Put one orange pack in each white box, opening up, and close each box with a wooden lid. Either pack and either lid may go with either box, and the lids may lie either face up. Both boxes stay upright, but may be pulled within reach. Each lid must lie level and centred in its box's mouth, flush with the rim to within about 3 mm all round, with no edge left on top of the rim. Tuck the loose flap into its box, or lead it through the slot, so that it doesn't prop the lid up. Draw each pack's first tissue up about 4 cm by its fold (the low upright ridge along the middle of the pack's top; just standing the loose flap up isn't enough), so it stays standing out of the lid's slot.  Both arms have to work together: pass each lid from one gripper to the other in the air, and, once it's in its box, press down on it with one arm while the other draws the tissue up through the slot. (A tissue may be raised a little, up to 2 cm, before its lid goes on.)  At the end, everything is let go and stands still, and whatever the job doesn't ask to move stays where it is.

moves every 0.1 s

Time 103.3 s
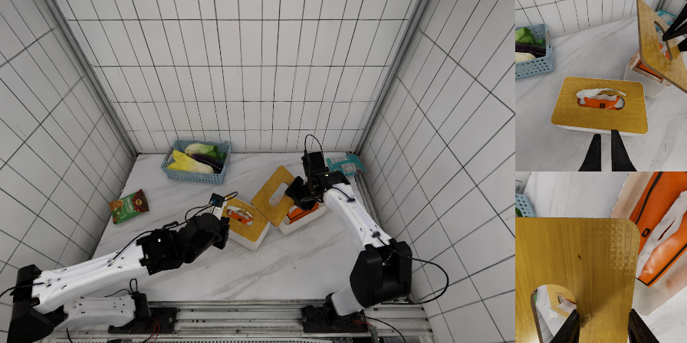C549 R537676375469588536567547443044 L478664344532555577590506458005

R548527508462535480490 L496500501501498502500
R548527505463534480490 L497500500
R541527494470527483490
R533526486476520486490
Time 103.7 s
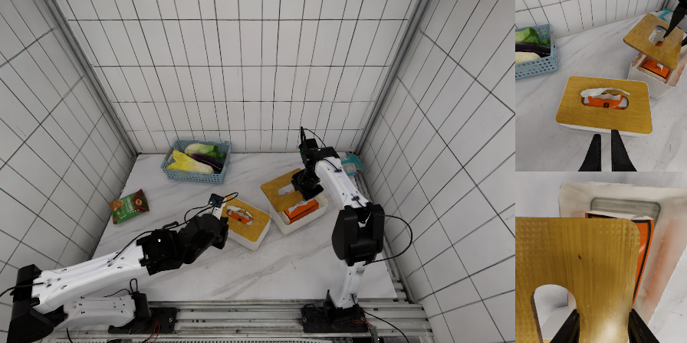C549 R549684380492599514550516415044 L477664344530555578591508459005

R523522478484511491490
R515517480489506494490
R510513484493503496490
R507508488494501497490
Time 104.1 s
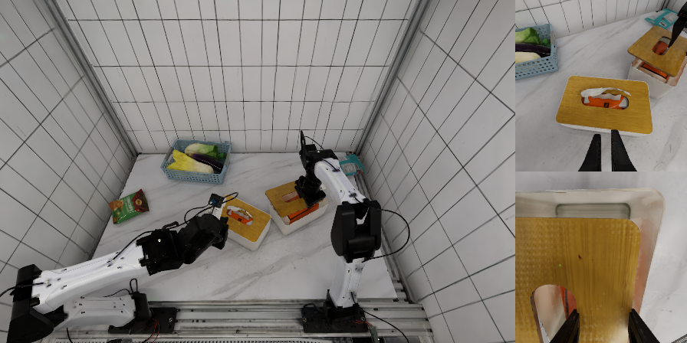C549 R553689376498600505544505410044 L477664344530555578591508459005

R506502493497500498490
R505499494498500498490
R505499494497500498490
R505500494497500498490
